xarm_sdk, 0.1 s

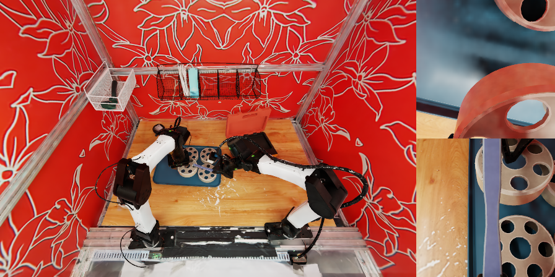R 256 8 133, 13 74 -66, 99 -17 0, 12. L 306 178 99, 1 -1 -100, 17 -99 1, 41. Camera -143 45 865, 64 -2 -77, -5 -100 -2
right.set_servo_cartesian([255.6, 7.6, 133.1, 180.0, -49.0, 80.3])
right.set_gripper_position(113)
left.set_servo_cartesian([305.7, 178.2, 99.3, 179.6, -0.3, 9.9])
left.set_gripper_position(383)

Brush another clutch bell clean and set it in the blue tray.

right.set_servo_cartesian([255.7, 7.7, 133.2, 180.0, -48.9, 80.3])
right.set_gripper_position(0)
left.set_servo_cartesian([302.9, 186.1, 91.9, 179.7, 0.3, 22.0])
left.set_gripper_position(191)
